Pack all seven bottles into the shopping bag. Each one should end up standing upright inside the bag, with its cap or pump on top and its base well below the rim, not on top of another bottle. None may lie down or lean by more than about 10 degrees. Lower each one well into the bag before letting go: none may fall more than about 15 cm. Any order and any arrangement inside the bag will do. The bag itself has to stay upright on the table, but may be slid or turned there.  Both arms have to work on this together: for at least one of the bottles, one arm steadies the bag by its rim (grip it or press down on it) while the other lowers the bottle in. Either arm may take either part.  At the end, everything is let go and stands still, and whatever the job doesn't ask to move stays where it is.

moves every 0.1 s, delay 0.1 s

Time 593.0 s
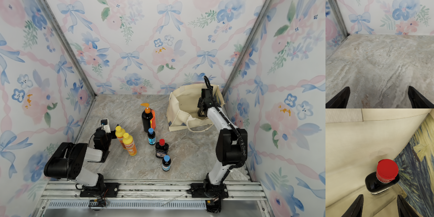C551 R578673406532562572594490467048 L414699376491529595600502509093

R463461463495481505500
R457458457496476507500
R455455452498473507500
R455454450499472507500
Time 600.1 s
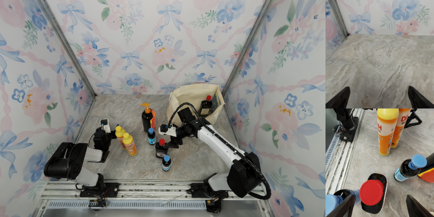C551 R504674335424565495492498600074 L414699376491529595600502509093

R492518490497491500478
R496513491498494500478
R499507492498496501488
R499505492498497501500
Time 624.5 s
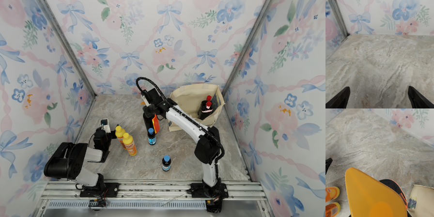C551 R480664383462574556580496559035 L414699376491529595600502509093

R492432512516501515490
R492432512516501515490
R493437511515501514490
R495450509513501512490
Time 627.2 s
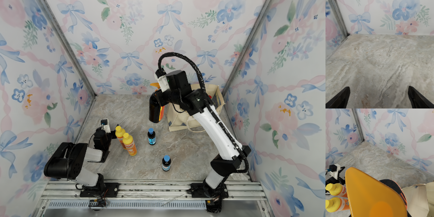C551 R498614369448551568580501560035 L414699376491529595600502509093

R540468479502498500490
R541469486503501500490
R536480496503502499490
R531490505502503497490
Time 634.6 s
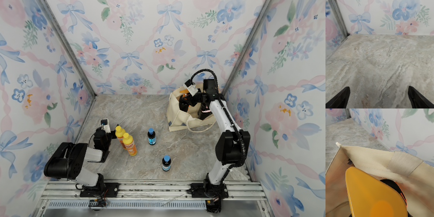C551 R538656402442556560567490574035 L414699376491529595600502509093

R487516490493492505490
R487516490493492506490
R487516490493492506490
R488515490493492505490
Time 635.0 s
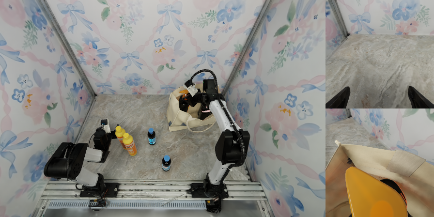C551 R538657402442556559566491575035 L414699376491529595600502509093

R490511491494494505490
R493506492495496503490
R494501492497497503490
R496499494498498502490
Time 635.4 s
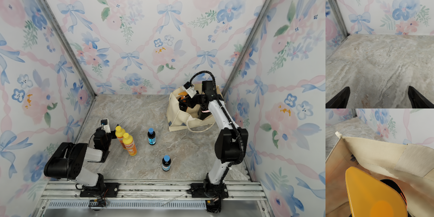C551 R536660401437556554563496578035 L414699376491529595600502509093

R497499495
R499500496
R500500497
R500500498
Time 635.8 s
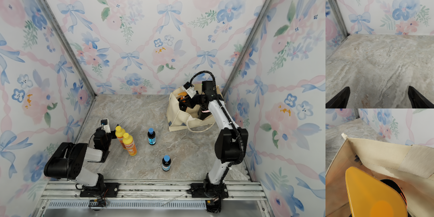C551 R535660400436556552562497579035 L414699376491529595600502509093

hold
hold
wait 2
R496510498499497500490
R492523498499494500490
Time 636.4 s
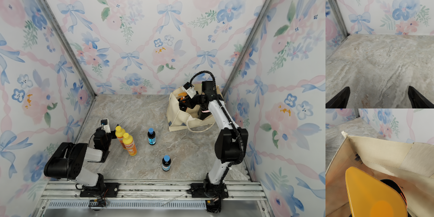C551 R535661400436556552562498579035 L414699376491529595600502509093

R491530498499494500490
R491532500500494500490
R494525504501496500490
R496520505
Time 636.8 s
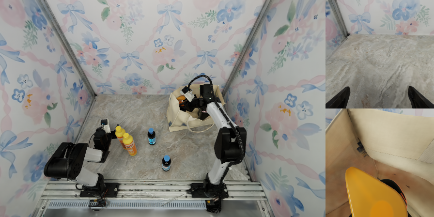C551 R533668398434558548558499582035 L414699376491529595600502509093

R498515505500498501517
R499515504499499500517
R500516504498500500516
R505526499492503496500
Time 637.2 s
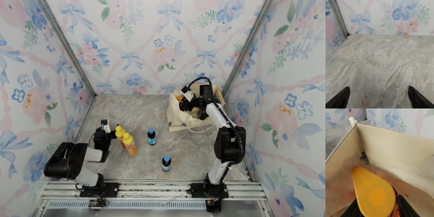C551 R531665400429550550554494584050 L414699376491529595600502509093

R508534497488504494500
R509538495486505494500
R512527496487506491500
R515516497489508489500
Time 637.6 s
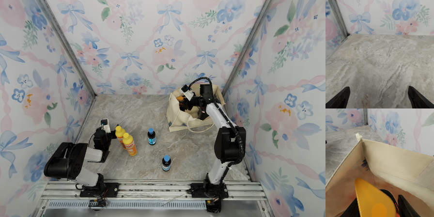C551 R530663400428547550553491584050 L414699376491529595600502509093

R517509496492507488500
R516505495495507488500
R517506492496506488500
R517502490498506489500
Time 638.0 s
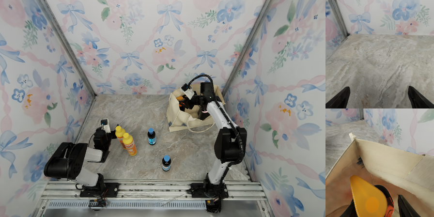C551 R533662401433552553555488582050 L414699376491529595600502509093

R517496489500506488500
R518492489501507488500
R518491489502508487500
R518491489502508487500
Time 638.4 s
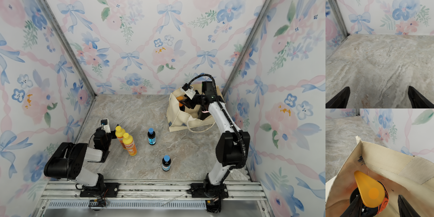C551 R535657399439554558556478580050 L414699376491529595600502509093

R515488487502508487500
R513487485502508487500
R507485482501508489500
R503484479501508490500
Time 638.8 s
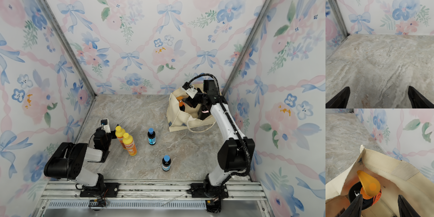C551 R537649396446553565557466575050 L414699376491529595600502509093

R496487477499507492500
R491491476497507494500
R486499476494507496500
R483504475492508497500
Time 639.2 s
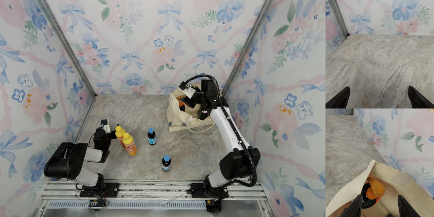C551 R531640389448550569555458572050 L414699376491529595600502509093

R480512474489507498500
R478518474488507499500
R481522476487507499500
R482530477485507498521
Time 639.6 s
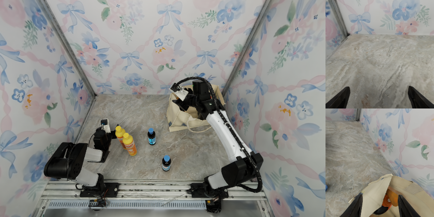C551 R520636381446550567554459574050 L414699376491529595600502509093

R482535477484506498521
R481539476483506498511
R489536481485506497500
R490537482484507497500
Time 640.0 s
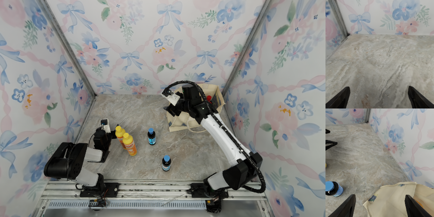C551 R509640374443554562552466578070 L414699376491529595600502509093

R489538482484508497500
R484544478482507497500
R492540484485507496500
R495542487484509495500
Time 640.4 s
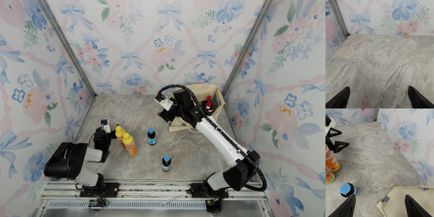C551 R500646367440558555551475582070 L414699376491529595600502509093

R496543490485510495500
R493546489484509495500
R494547491484508494500
R499542497487509494500
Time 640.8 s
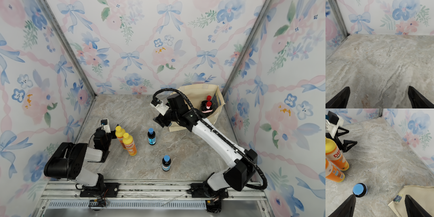C551 R495651362440562550553483583070 L414699376491529595600502509093

R501539498489508493500
R503538498490508493500
R503536499491507493500
R504536500491507493500
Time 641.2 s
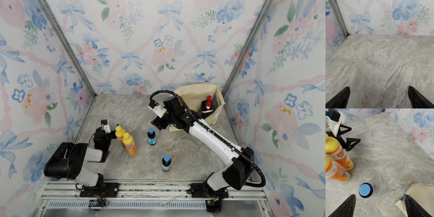C551 R493655360441565548554488583070 L414699376491529595600502509093

R504535501491507492500
R504534500492507492500
R504534500492506492500
R506532500492506492500
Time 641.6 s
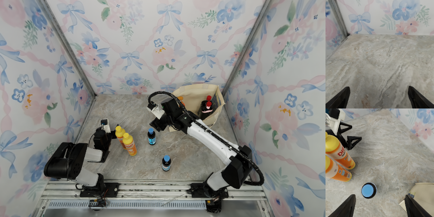C551 R491658359441567546555491583070 L414699376491529595600502509093

R507530502493506492500
R508529502494506492500
R509527502494506492500
R509526502494506493500
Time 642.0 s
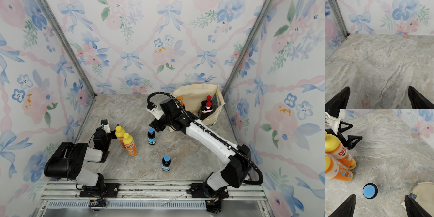C551 R490659359442568545555492583070 L414699376491529595600502509093

R509527502494506492500
R509525501495505493500
R507518500496503494500
R505509498498501497500
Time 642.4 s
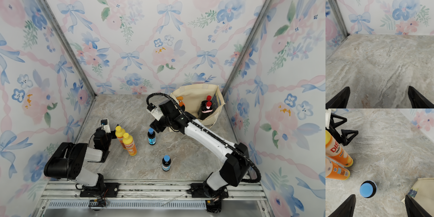C551 R492664360447572545558492581070 L414699376491529595600502509093

R503502498
R501499499
hold
R500497499
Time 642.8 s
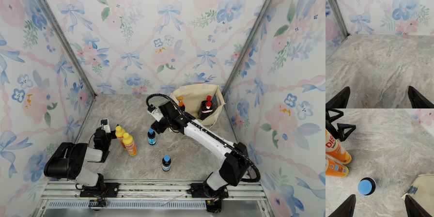C551 R492666359449574544559492581070 L414699376491529595600502509093

R500497500
R500497500
R500497500
R500497500
R500497500
R500498500
R500498500
R500497500
R500497500
R500498500
R500498500
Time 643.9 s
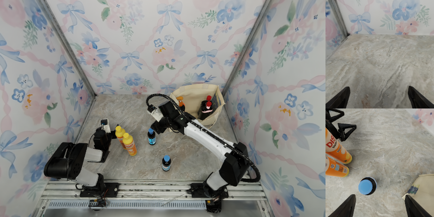C551 R492666359448574544558493581070 L414699376491529595600502509093

R500498500
R500498500
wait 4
R494505501499503502500
R488510502498506504500
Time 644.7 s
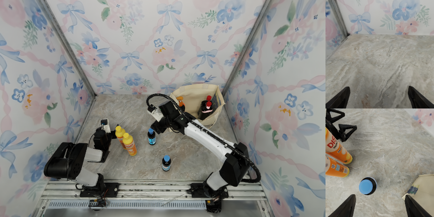C551 R492666359448573544558493581070 L414699376491529595600502509093

R485520499497507503500
R482528497495507502500
R483533499495508500500
R485535503496509499500
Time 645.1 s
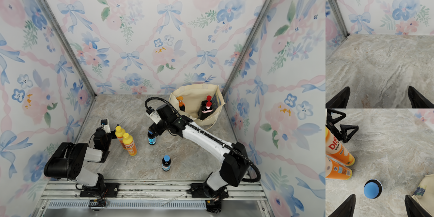C551 R489670357447573544561496579070 L414699376491529595600502509093

R487539501495507497500
R490541497494506495500
R493531498495504496482
R496521500497504497482
